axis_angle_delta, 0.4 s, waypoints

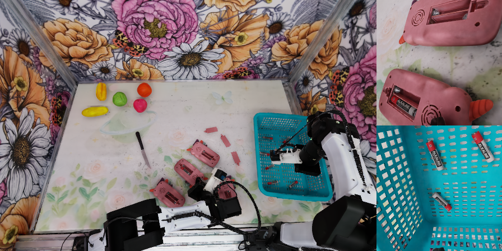R 223 -399 139, -16 -6 -98, 96 -24 -14, 0. L 221 -49 35, 80 13 -59, -31 -75 -58, 0. Camera 31 6 843, 48 -2 -88, -3 -100 1

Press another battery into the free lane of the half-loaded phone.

right position: -1.6 -3.5 -4.0; rotation: 0.05 0.22 0.97 10.4
left position: -0.2 0.2 -1.6; rotation: 0.49 0.87 0.06 2.9
